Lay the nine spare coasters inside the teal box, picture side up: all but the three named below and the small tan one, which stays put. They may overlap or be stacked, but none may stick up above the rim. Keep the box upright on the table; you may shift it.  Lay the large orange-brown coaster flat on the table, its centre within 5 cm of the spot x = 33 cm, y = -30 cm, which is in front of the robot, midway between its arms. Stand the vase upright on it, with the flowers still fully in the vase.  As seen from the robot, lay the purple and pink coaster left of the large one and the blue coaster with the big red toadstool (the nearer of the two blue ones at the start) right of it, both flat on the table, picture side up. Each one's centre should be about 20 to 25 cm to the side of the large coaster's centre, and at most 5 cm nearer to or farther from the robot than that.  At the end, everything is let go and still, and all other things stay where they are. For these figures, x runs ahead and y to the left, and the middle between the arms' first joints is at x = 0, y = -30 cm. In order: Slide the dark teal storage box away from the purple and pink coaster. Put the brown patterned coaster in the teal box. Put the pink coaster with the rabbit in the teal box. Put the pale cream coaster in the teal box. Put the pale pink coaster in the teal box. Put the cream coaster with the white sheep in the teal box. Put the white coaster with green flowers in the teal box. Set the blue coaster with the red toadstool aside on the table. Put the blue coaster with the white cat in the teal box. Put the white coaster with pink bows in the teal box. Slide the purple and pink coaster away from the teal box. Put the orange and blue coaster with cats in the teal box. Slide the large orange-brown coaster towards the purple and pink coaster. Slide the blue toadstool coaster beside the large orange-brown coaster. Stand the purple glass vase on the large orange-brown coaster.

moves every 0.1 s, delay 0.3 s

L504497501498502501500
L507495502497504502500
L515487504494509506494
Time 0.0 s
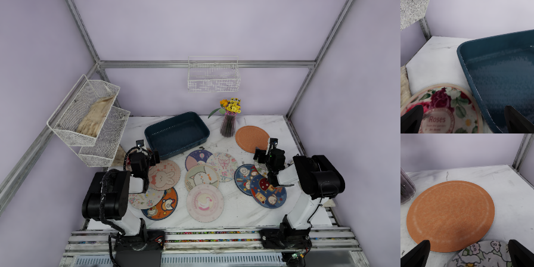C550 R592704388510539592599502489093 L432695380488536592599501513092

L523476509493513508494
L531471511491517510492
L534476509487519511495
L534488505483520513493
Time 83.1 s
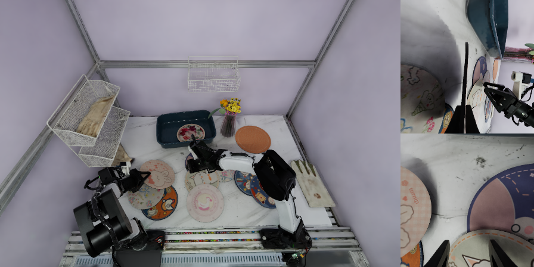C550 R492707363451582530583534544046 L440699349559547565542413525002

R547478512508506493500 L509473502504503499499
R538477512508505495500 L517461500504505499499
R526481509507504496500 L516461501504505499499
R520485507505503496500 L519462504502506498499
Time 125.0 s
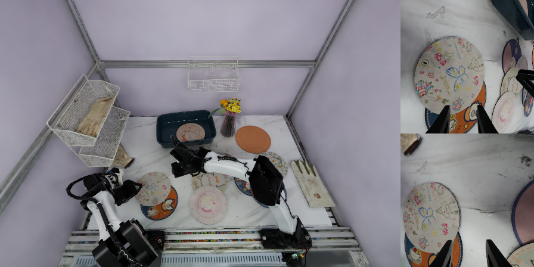C550 R469699351454585525583531547039 L430697329533578554578445531031

R492530493496500497500 L484519503497499510500
R494531494496500497500 L487518503497499508500
R494529495497500497500 L489515503498499506500
R492525496 L490511503499499505500
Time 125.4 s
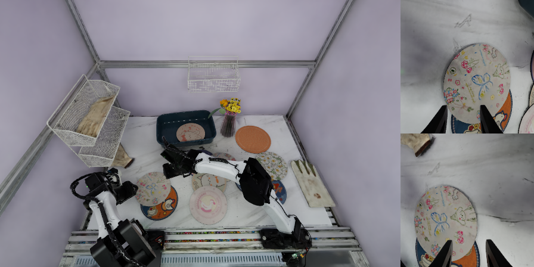C550 R462700350453585523582533548039 L424702330520584551585460533035

R493522496 L493510502499499503500
R495522496 L495510502
R497524497 L497511501
R497526498 L498511501
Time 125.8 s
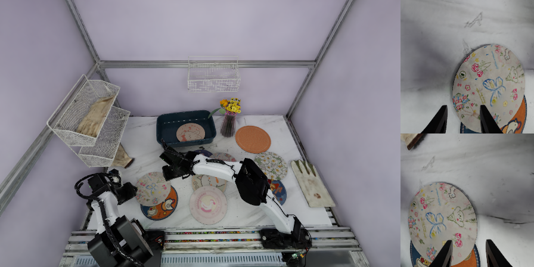C550 R461704349454586521582532547039 L422706330516585550587464534035

R498527497 L498507501
R500527496498501498500 L498504501
R501527496498501498500 L498502501
R501526496498501497500 L499502500
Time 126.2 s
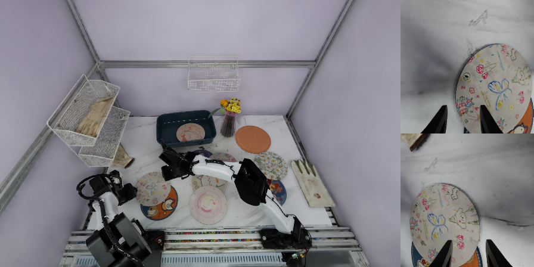C550 R460704349453585522581533548039 L422709330515586550587465534035

R501525495498501497500 L500502500
R501524496498501497500 L500502499
R502522496498500497500 L500502499
R502516497
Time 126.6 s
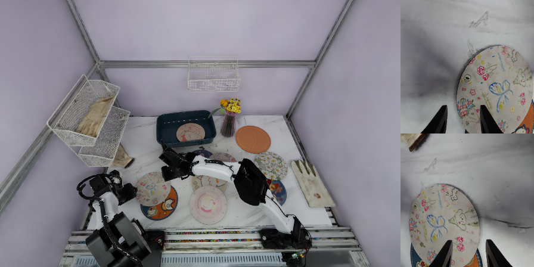C550 R459705349452585522582533547039 L421709330515585550587465534035

R501506499
hold
R499497500
R499497500
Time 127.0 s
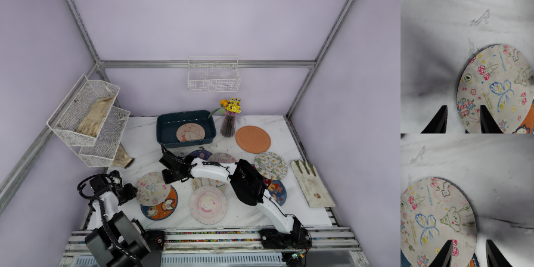C550 R460712348455587520583532546039 L421710330515586549587465534035

R500497500
R500498500
R500498500
R500498500
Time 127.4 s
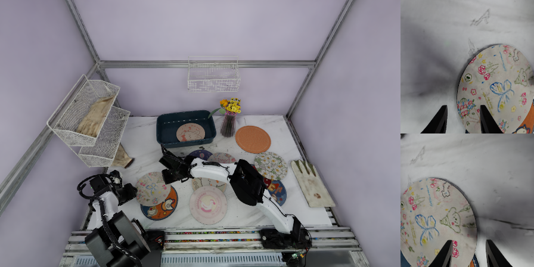C550 R460712348455587521583532547039 L421710330515586549587465535035

R500498500
R500498500
R500498500
R501503499 L501505500
R501508498 L503510499
R501514497 L503515499
R500516497 L504516499
R498514499 L501512502
R498513500 L499509503
R498514501 L498507504502500502500
R499517500 L499507504
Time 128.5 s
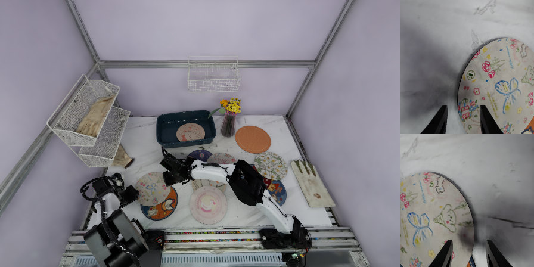C550 R461715347455587520582532547039 L423715329516586548586464535035

R499518500 L500507503
R500519500 L501508501
R499517498 L504508499
R498517497 L506508498
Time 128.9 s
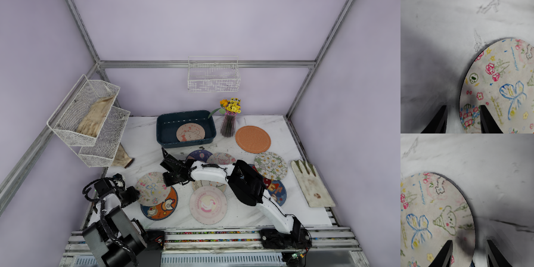C550 R460716347454586521582532547039 L422716330515586549587465535035

R496516494 L510507497
R494516493498501498500 L513507497497500498500
R494516493498501497500 L512507496497500498500
R494515493498500497500 L512506495497499498500
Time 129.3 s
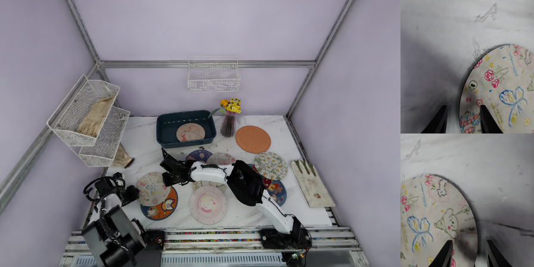C550 R459717347452585522581534547039 L422716332513584552588466533035

R496513494498500497500 L511505495496499498500
R497512494498500496500 L513504495496499498500
R495511493498500497500 L514504495497500497500
R493510492498500497500 L515503496498500495500
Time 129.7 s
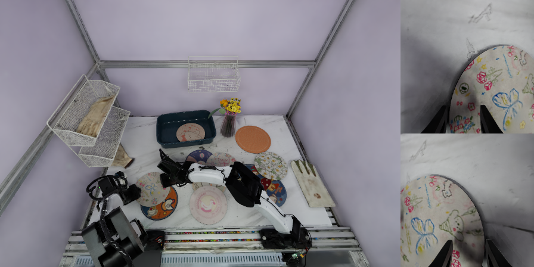C550 R456717347452585522581534547039 L423716333512585552588467533035

R493510492 L515503496499501495500
R493510491 L514503496499502494500
R494510491 L514502496499502494500
R494510491 L514502496499503494500
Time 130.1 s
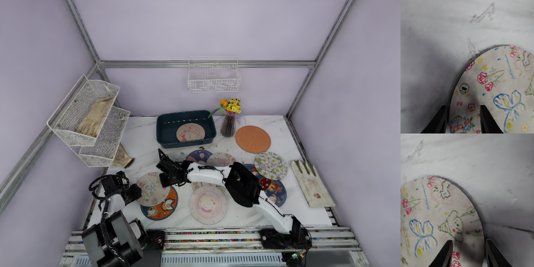C550 R456717347455586523583531546039 L424716333509586550588470536035

R493510491498498500500 L514502496499503494500
R493510491498498500500 L514502496499503494500
R494510491498498500500 L514502496499503494500
R494509491498498501500 L514503496499503494500
R494509491497498501500 L513503497499503494500
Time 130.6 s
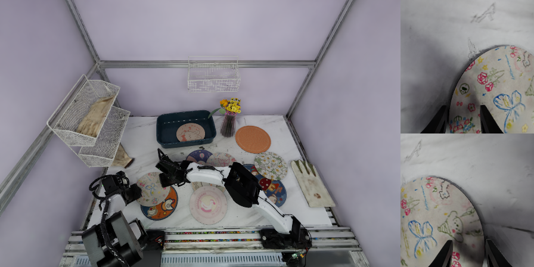C550 R456717347456586524584531546039 L424716333508586550588470537035

R494509491497498501500 L512502497500502495500
R494509491497498501500 L512502498500502495500
R494509491497497501500 L512502498500502495500
R494509491497497501500 L511502498499503494500
